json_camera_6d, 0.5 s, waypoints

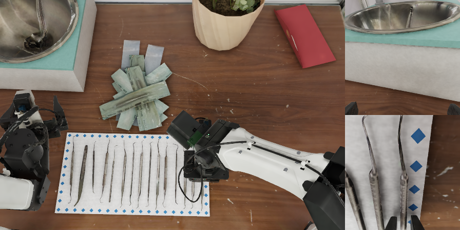R 76 149 842, -2 41 91, 100 3 1, 16. L -340 -28 828, -23 -79 56, 97 -15 18, 92. Camera 850, 1 -40 -92
{"right": {"position": [0.076, 0.149, 0.842], "rotation": [0.028, -0.913, 0.406, 0.999, 0.034, 0.006], "gripper": 0.016}, "left": {"position": [-0.340, -0.028, 0.828], "rotation": [0.063, -0.589, -0.806, 0.971, -0.149, 0.185], "gripper": 0.092}}

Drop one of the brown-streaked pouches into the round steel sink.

{"right": {"position": [0.090, 0.132, 0.805], "rotation": [0.025, -0.913, 0.407, 1.000, 0.030, 0.006], "gripper": 0.016}, "left": {"position": [-0.305, -0.032, 0.830], "rotation": [0.188, -0.712, -0.677, 0.975, 0.054, 0.214], "gripper": 0.092}}
